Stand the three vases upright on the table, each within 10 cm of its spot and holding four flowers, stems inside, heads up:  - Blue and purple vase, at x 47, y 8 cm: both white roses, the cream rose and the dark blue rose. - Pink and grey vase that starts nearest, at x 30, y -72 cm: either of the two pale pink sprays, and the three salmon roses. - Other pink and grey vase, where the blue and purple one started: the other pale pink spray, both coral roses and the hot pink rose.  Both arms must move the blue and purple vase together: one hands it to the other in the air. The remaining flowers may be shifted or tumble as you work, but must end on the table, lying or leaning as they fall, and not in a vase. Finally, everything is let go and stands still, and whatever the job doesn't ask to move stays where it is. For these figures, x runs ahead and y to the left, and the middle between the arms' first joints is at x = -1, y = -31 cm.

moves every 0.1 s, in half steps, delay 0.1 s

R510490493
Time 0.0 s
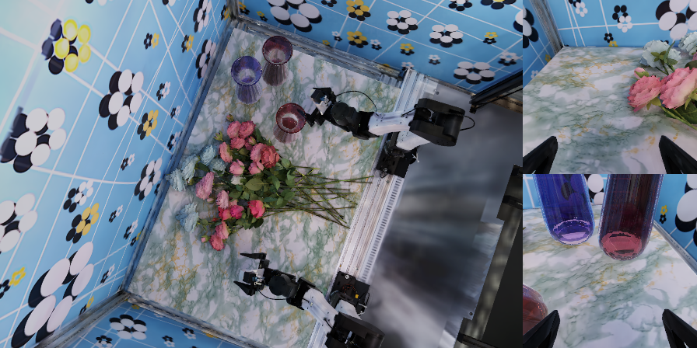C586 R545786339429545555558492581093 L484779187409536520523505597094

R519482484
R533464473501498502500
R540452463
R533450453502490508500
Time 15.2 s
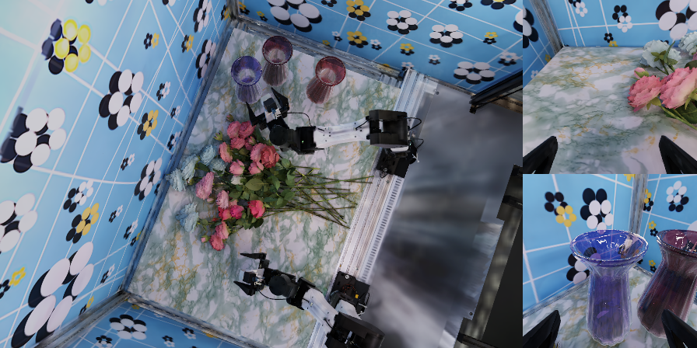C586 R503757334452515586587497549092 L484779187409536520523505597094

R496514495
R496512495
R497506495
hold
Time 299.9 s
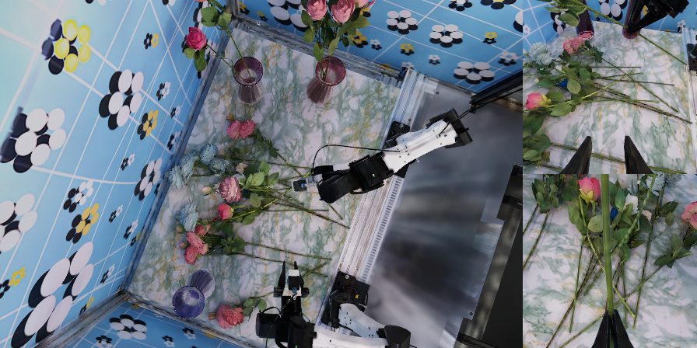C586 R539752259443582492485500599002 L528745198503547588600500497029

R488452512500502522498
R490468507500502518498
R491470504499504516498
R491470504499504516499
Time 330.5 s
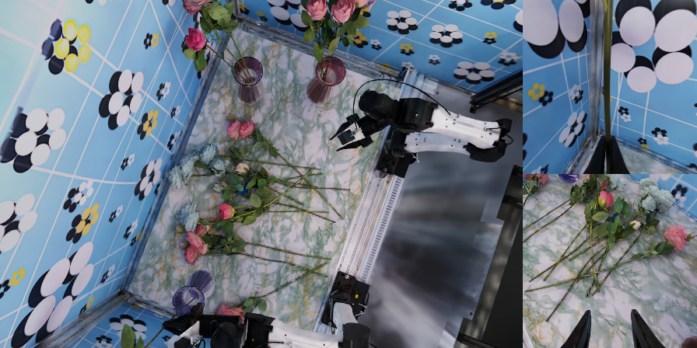C586 R560746290434565463450498587035 L440713164400509501500490599004

L508538503506502504497
L506536504
L504530505504502505497
L503530505
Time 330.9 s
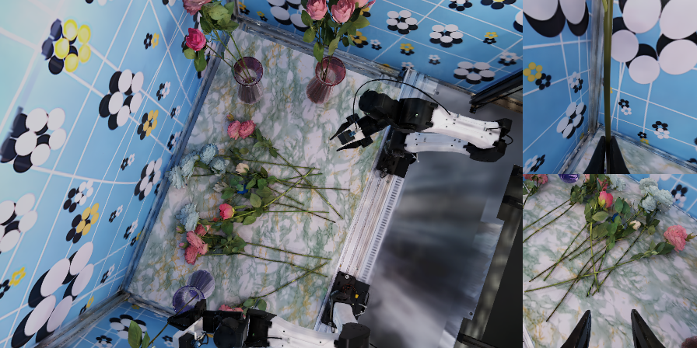C586 R560746290434565463450498587035 L440720164400510501500487599004

L500522504
L500522504
L498524505
L498534505
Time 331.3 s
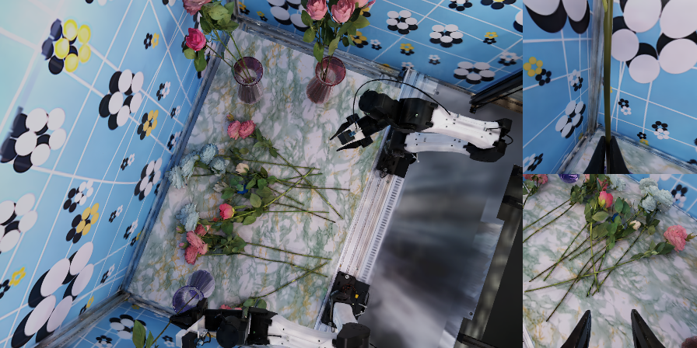C586 R560746290434565463450498587035 L441723164400507501500486599004

L496536506
L495538504
L495538504
L496536506
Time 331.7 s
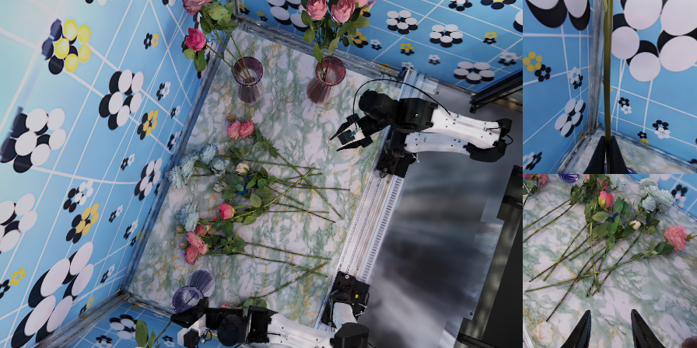C586 R560746290434565463450498587035 L441725164400507501500486599004

L498530505
L498524505
L498522505499502498533
L496520506498502496533
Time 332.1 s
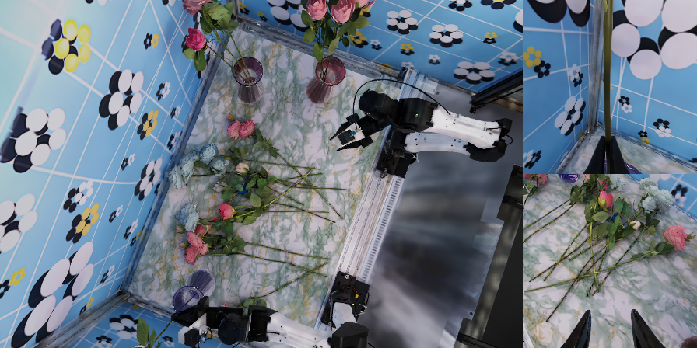C586 R560746290434565463450498587035 L441727164400506501500486599008

L498522505500502496523
L498524505
L498524505
L498520505
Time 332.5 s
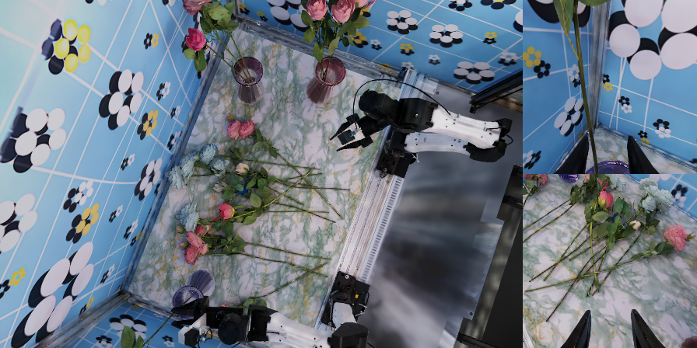C586 R560746290434565463450498587035 L441727164400506501500486599035

L498512505
L500502504
hold
hold
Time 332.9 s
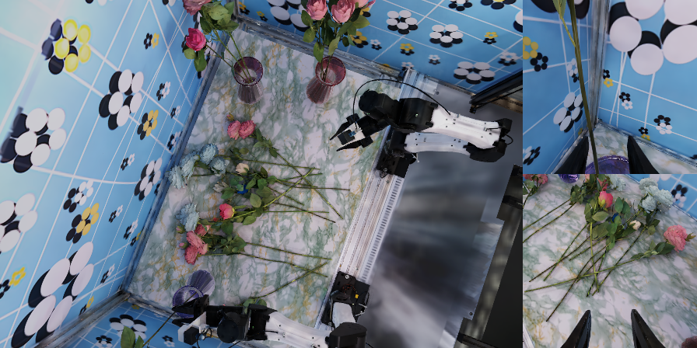C586 R560746290434565463450498587035 L441730164400508501500486599035

L518494500
L536490500
L564482500
L584458499
L569448500500500509500
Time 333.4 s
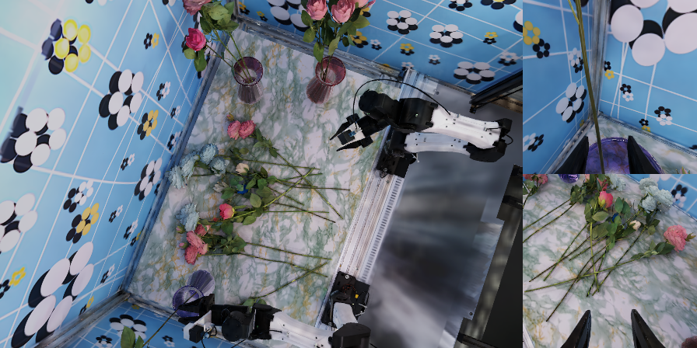C586 R560746290434565463450498587035 L446733164401511502500486599035

L569456509499500503500
L572478516497500495500
L562498514496500491500
L563500525493500486500
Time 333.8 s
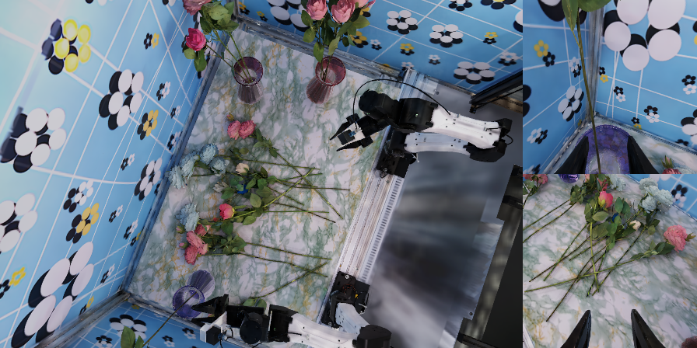C586 R560746290434565463450498587035 L457727167400508505504486599035

L560506533492500479500
L566516544490502474500
L569520546488502470500
L569526542486500467500
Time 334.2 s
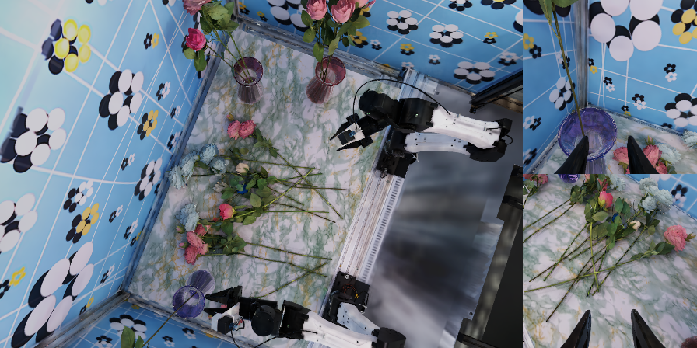C586 R560746290434565463450498587035 L466726175402515510508487599035

L568528545485500465500
L568518545484500468500
L569506542486500471500
L570502539486498471500
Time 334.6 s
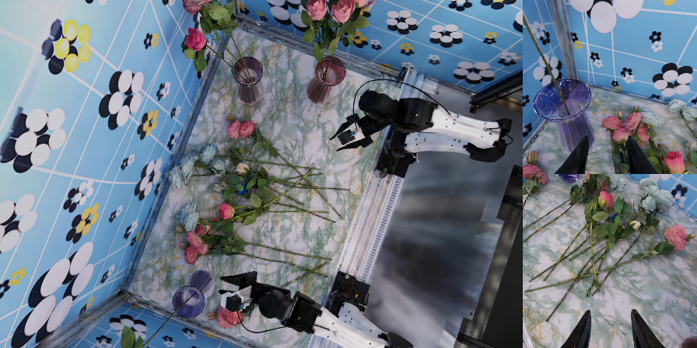C586 R560746290434565463450498587035 L476732187407533515513492599035

L571502537486498471500
L571504537486498471500
L570508535486498471500
L568516534485496469500
